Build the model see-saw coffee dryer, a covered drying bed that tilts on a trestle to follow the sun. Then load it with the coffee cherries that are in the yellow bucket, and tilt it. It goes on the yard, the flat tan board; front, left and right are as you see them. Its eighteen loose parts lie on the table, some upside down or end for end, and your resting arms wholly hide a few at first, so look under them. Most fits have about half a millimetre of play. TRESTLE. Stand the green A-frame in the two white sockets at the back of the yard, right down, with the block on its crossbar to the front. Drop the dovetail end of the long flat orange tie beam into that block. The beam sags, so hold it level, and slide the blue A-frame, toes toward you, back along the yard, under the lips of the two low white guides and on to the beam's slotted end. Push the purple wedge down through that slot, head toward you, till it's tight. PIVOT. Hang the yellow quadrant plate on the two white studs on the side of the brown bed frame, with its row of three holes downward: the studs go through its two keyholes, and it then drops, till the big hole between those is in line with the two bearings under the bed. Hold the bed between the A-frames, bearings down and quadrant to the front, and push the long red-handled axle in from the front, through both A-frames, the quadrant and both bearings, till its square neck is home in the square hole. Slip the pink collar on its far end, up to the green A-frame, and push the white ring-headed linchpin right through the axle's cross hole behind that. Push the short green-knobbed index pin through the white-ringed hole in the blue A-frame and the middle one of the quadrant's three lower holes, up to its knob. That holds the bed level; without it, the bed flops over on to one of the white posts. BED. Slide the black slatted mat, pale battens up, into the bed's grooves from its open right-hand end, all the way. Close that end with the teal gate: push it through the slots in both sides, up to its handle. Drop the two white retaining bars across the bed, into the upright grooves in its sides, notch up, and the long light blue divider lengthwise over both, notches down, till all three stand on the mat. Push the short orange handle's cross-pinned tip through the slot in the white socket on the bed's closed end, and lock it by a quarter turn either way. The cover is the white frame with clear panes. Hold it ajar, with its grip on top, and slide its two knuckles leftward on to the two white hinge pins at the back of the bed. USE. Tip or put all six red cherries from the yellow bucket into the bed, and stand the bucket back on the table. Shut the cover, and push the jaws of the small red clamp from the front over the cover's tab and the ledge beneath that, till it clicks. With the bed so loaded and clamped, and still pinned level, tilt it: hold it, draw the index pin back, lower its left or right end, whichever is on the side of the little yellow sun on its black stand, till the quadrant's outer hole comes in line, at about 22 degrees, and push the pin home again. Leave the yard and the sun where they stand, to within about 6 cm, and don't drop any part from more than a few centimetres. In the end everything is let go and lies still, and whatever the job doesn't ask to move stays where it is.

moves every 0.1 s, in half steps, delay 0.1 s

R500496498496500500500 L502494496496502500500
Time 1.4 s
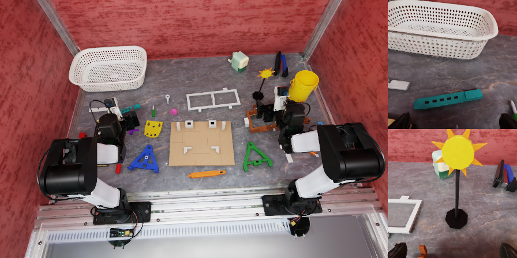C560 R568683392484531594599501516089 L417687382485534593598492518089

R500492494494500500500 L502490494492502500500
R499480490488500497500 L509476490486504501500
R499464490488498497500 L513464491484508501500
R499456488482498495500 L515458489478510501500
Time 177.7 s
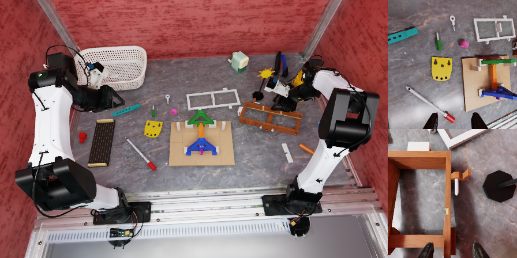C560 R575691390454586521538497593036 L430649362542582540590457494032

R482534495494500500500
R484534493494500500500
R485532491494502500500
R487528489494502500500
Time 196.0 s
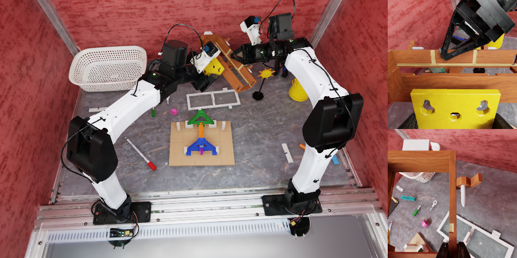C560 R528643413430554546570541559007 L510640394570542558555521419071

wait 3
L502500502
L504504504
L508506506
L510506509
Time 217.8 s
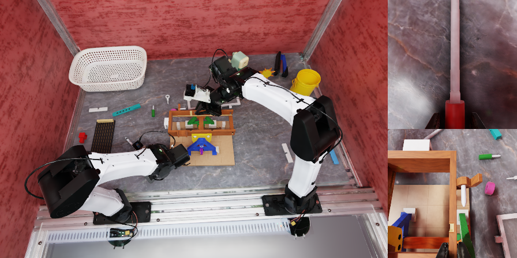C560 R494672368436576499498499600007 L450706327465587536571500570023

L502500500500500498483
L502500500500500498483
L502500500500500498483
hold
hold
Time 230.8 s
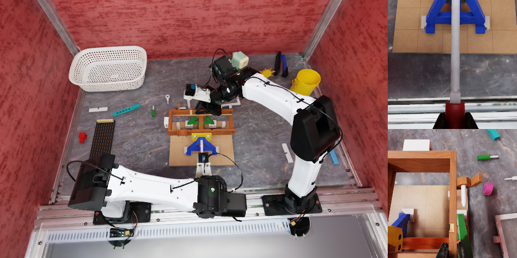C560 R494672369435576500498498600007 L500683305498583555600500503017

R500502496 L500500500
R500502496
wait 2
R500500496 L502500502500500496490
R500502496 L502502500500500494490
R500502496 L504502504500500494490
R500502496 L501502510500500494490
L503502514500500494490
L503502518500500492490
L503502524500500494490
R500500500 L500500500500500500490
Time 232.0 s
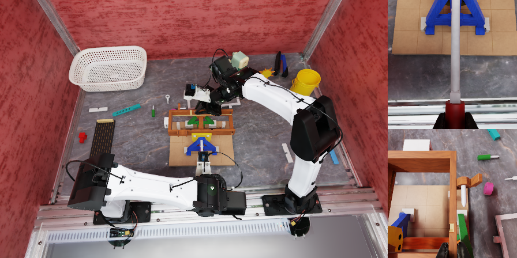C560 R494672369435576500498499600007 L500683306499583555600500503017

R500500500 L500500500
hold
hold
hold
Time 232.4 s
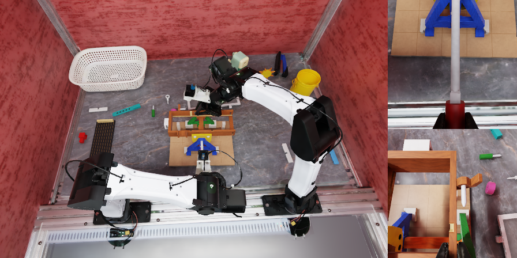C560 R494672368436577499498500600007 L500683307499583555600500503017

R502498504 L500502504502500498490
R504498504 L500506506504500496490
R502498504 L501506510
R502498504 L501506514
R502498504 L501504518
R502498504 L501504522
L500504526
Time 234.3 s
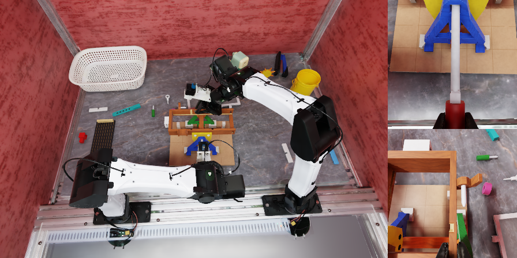C560 R495671369435576500498498600007 L500683315498582557600500503017

L500500500
hold
hold
hold
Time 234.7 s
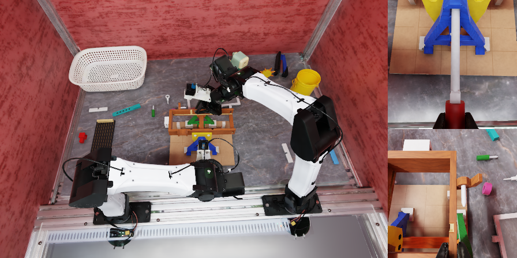C560 R495671369435576500498498600007 L500683316498582557600500503017

R498500498 L498498496498500498490
R496502496 L499496490496502496490
R496502494498498500493 L497496488494502496490
R496504492 L495494486492502494490
R496502494 L495494488494502494490
R496502496 L494496492494500496490
L494498494
R496500502 L496498496
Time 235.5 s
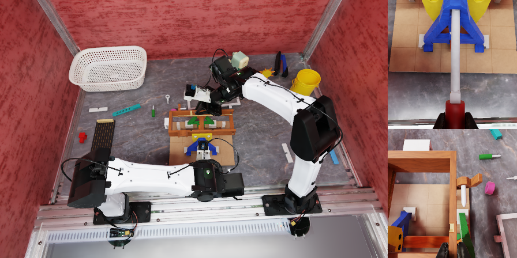C560 R495672368436577499497499600007 L500682315499583556600499503017

R496500502 L496498494
L496498494
L496498494
L496498496
R498500504 L496500498
R498500504
R498500504
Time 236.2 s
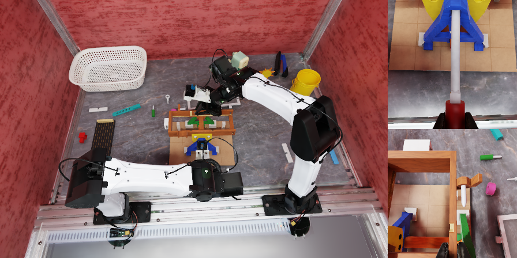C560 R494671368436576499497499600007 L500682314500584554600498503017

R500500504
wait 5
R502500504 L502506502504500500490
R504500506 L504510506506500500490
R504500504 L501510510506498500490
R502498502 L501506516
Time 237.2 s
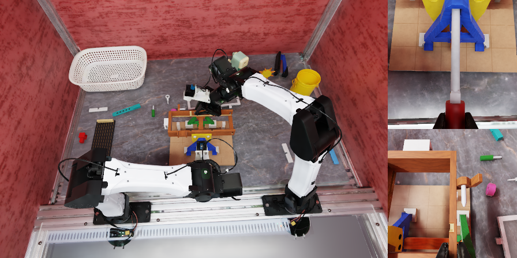C560 R494672368435576498497499600007 L500682315500583555600498503017

L503506518
L503506520
L502504526
L502504528
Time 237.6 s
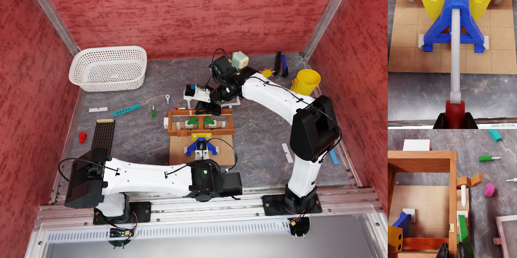C560 R494671369435576499497499600007 L500682316501583556600497503017

R504502498 L503504524
R504502498 L503504524
R504502496 L502506526
R504502496 L502506526
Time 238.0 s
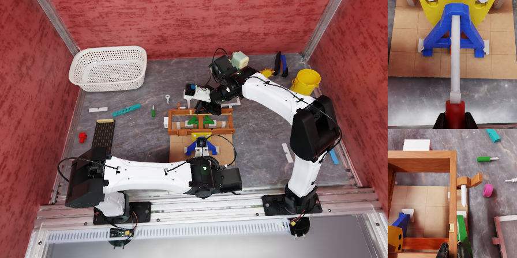C560 R494671369435576500497498600007 L500682318500583556600497503017

R502504496 L502506526
R500500500500500500493 L500500500500500500490
L500500500
hold
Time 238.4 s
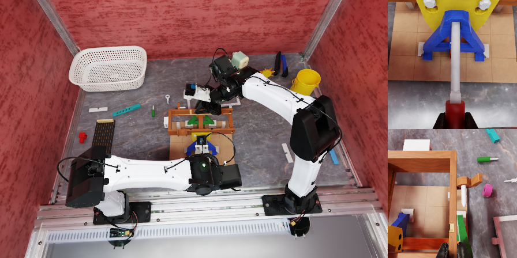C560 R494671369435576500497498600007 L500682319501583556600497503017

hold
L500498496498500502490
R500502498 L501498490
R500502496498500500493 L499496488496502502490
R500504494496502498493 L499494486494502502490
R500504496 L497496490496502504490
R500502500 L496496494
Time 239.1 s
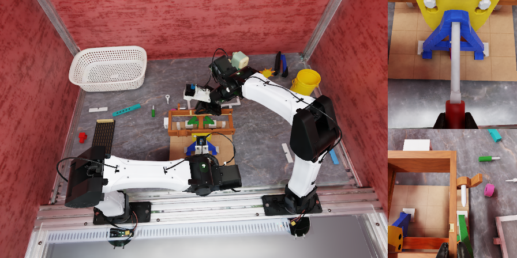C560 R494671369435576499496499600007 L500682319501583555600497503017

L496496496
L498496498
L498496498
L498496498
L498496496
L498498498
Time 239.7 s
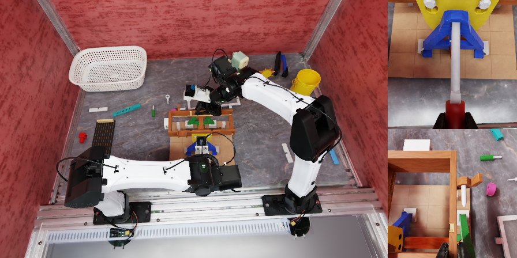C560 R494672368435576498497500600007 L500682318501584555600497503017

R498498504
hold
hold
hold
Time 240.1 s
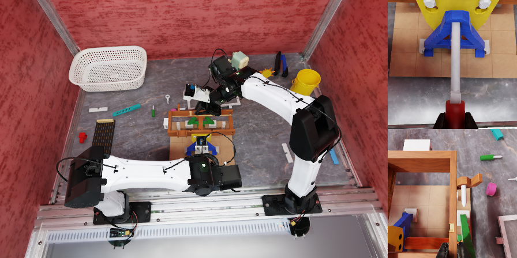C560 R494672368435576498497500600007 L499682318500584554600498503017

R502500504 L504506504502500500490
R504500504 L508512506506498500490
R504500504 L508512506
L505510510
L505508514
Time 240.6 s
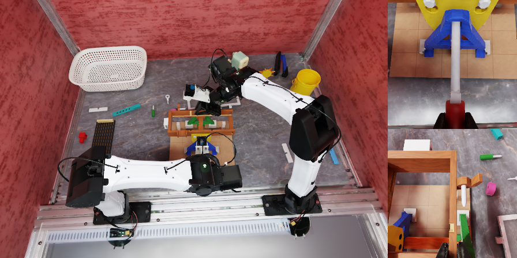C560 R494672368436577498497500600007 L499682318500584555600499503017

L505508518
L507508520
L506508526
L506508530
L506508526
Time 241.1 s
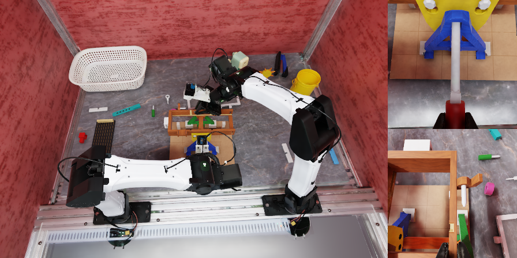C560 R494672369435576499498500600007 L499682319499584555600499503017

L506508526
R500500496 L506508526
R500500496 L506508528
R500500494 L508508531
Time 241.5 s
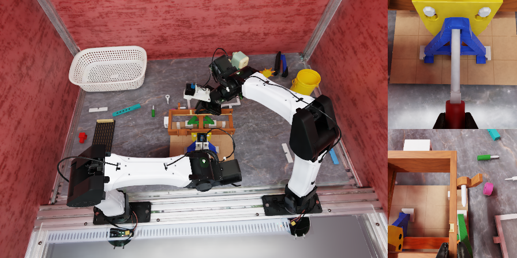C560 R494672369435576499498499600007 L499682321499584555600499502017

R500500500500500500493 L500500500500500500490
L500500500
hold
hold
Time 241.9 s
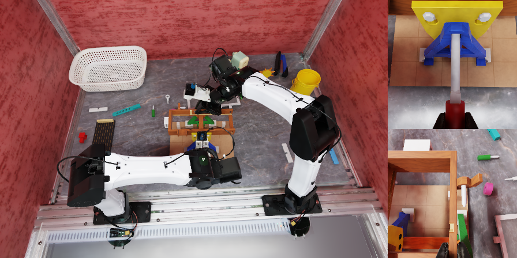C560 R494672369435576499498499600007 L499682322499584555600500502017

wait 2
L504504500504498498490
R500500500 L508510498506496496490
R498500500 L508510500506494494490
L506510508506494496490
L505510514506496496490
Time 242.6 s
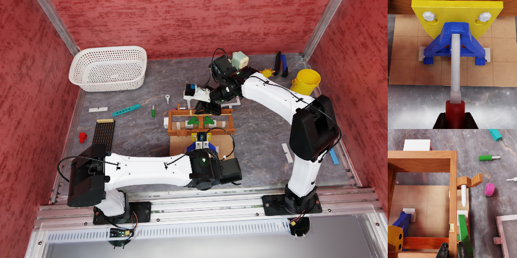C560 R494672369435576499497499600007 L499682322499584555600499503017

L505510518506496498490
L505510520506498498490
L506510526506498498490
L506510530506498498490
L506510528
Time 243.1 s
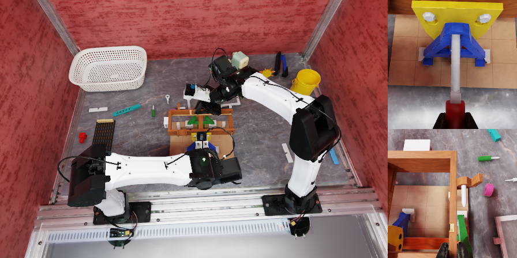C560 R494671369435576499497499600007 L500682323499583555600498504017

L506510530
L504510534
L506510534
R500500500 L500500500500500500490
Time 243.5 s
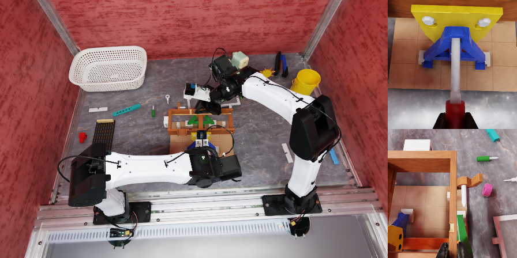C560 R494671370435576500498498600007 L499682324499583555600498504017

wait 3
R500500498 L502500498
L504498492498502498490
R500502496 L505496488
R500502494498500500493 L505496486496500498490
R500502496 L505496490
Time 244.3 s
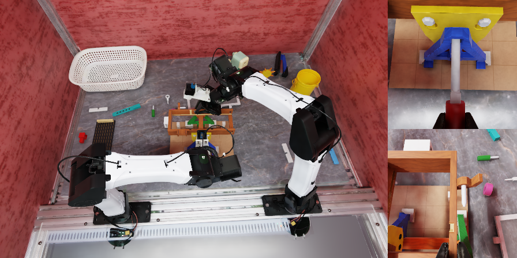C560 R494671369435576499498499600007 L499682323499584555600499503017

L502496496
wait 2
L504498498
L504498498
L504498498
L504498498
L504498498
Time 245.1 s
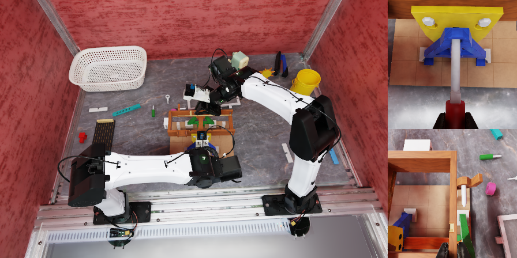C560 R494672368436577498498500600007 L499682323499584554600499503017

L504498500
hold
hold
L504498500
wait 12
R500498502 L506504502504500498490
R502498504 L508508504506498496490
R504498504 L508512508508498496490
R504496504 L505512514508498498490
R502498504 L505512518508498498490
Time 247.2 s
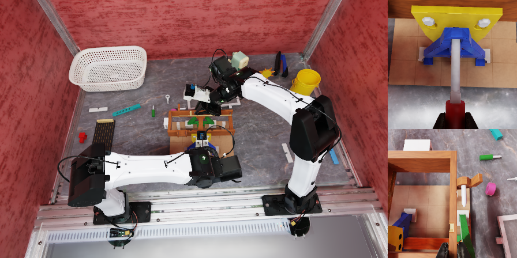C560 R494672368435576498498500600007 L500682323499584554600498504017

R502498502 L503512522508498500490
R502498502 L505512524508498500490
L504512528508500500490
L504512530508500500490
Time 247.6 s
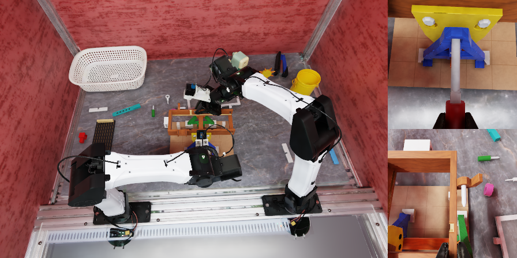C560 R494672369435576499498499600007 L500682323500584554600498504017

R502500496 L504512528508500500490
R500500500500500500493 L500500500500500500490
hold
hold
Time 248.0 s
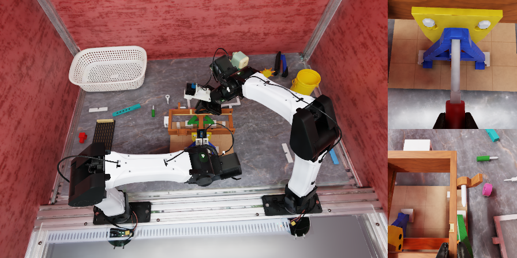C560 R494672370435576499498499600007 L500682324500584554600498504017

hold
R498500498 L500494506504500500490
R494500498 L497488510506498500490
R496500498 L502488508506500500490
L506488508506500498490
L508492508506500498490
L508496508508498498490
L501498510508498500490
L497500512508498500490
L495498514508498500490
L493496512508498500490
L493492510508498500490
L495490510508498500490
L497490510508500500490
L502490508508500500490
L502492508508500500490
L499494510508498500490
L499494512508498500490
L499494512508498500490
L499494510508498500490
L499494510508498500490
L499494510508498500490
L499494510508498500490
L499494510506498500490
L501494510506498498490
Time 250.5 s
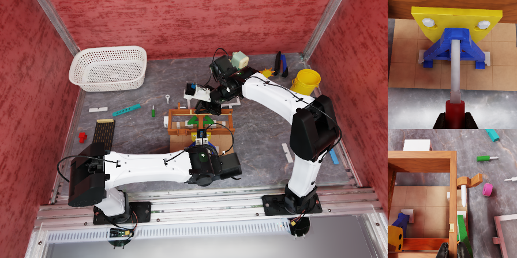C560 R494672370434576500498499600007 L499682324499584554600498504017

L501494510506500498490
L502494508506500498490
L502494508506500498490
L502494508506500498490
L502494508506500498490
L502494508
L502494506
L502494506
L502494506
L502494506
L502494506
L502494506
L504500504506498498490
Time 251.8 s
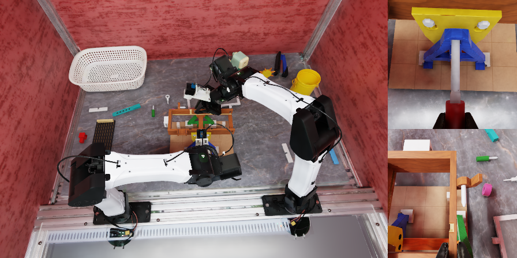C560 R494671370434576500498499600007 L499682324499584555600498504017

R500500500 L504506502506498498490
L506512500508498498490
R498500500 L506516498508498498490
L506516502
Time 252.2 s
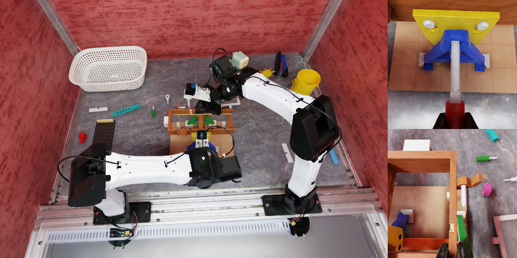C560 R494671370434576500498499600007 L499682324499581558600498503017

L506516506
R500500500 L500500500500500500490
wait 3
L498502500
L498504498500502500490
L494502498
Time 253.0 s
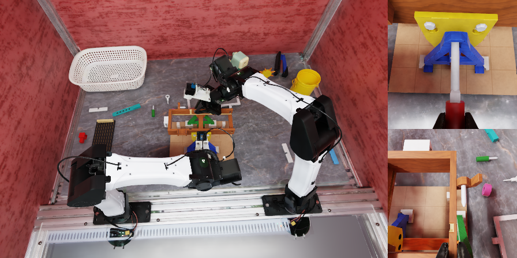C560 R494671370434575500498498600007 L499682324500580560600498503017

L492502500
L492498500
L494496498
L498496498
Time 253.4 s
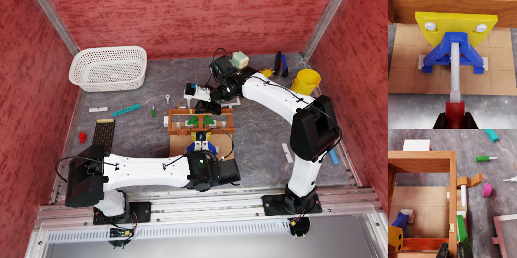C560 R494671370434575500498499600007 L499681324501579561600497503017

L500494498
L502498498
L504500498
L502502498
L500506498
L498504500
L494504498
L496502498
L498500498
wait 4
R498500496 L500500498498500502525
R498500494 L500500496500500500525
R498500494 L500504494498500500521
R498500494 L495520480486502503500
R498498494 L492520471482502505500
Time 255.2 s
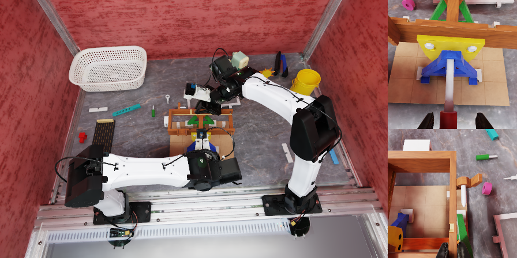C560 R494672370435576500499499600007 L501678328502574567600494504041

R496498494 L492514467482502505500
R496498494 L494506464482502503500
R496498494 L496500460482502501500
R498498494 L496496458484502501500
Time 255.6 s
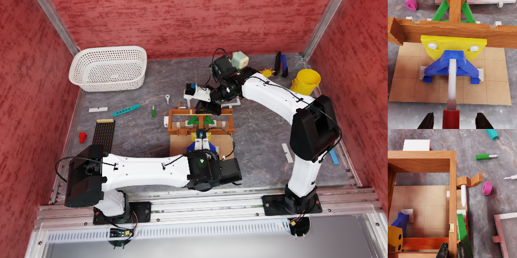C560 R494672370435576500499499600007 L500677327501574567600495504041

R498498496 L494494458484502501500
R498498496 L495492452484502503460
R498496496 L493492447484504505460
R498498498 L491512441485512515481
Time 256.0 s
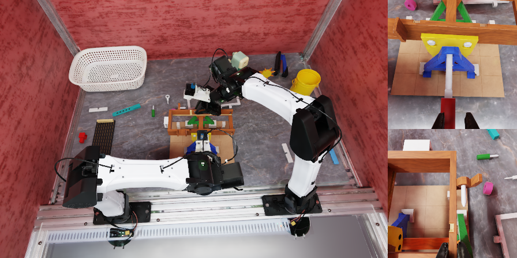C560 R494672369435576500499500600007 L501673323502574567600494503010

L490534439488518527500
L481552445494522542500
L475566452499526554500
L466570464508528567500
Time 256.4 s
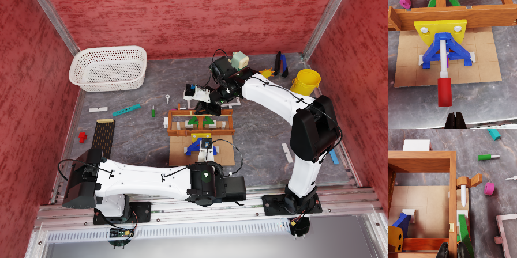C560 R494672369435576500499500600007 L502674316503574567600502494000

L457566473514532575500
L453554483521532581500
L452540491527532584500
L462524496529530580500
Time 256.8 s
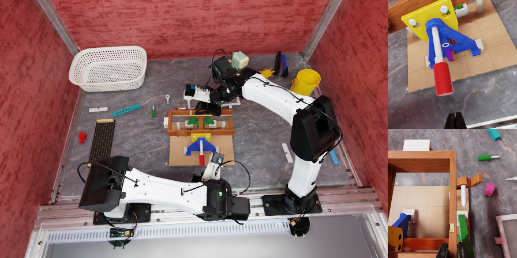C560 R494672369435576499499499600007 L501680313495568573594527482000

L470512498530528576500
L482502501528524566500
L492494502527522556500
L496492508521518543500
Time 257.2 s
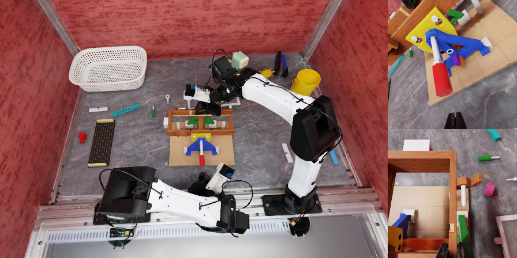C560 R494672369435576499498499600007 L499682313488549586576560476000

L493496514516512537500
L487502511508506531500
L484510505502502526500
L480514501497498522500
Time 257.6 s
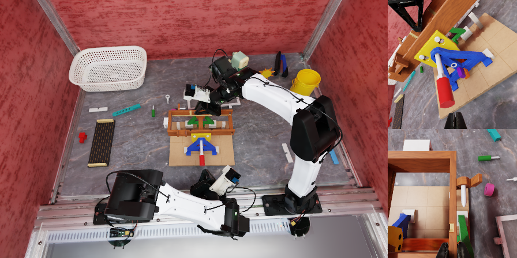C560 R494672369435576499498499600007 L501679315491539592569569477000

L478518499495496520500
L478518499495496520500
L478518497495496520500
L480518497495496518500
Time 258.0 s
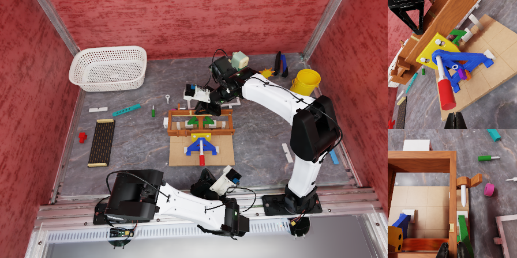C560 R494672369435576499498499600007 L501678315491538592566571477000

L482516497495496512500
L486512497494496508500
L490508497496496504500
L492506500
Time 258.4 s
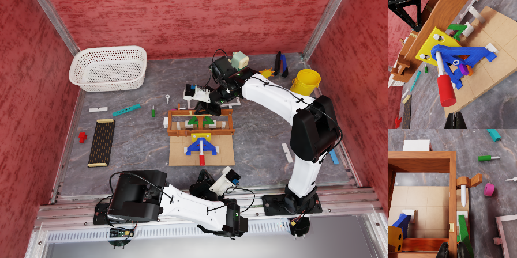C560 R494672369435576499498499600007 L500680315488538592562575477000

L496504500
hold
hold
hold
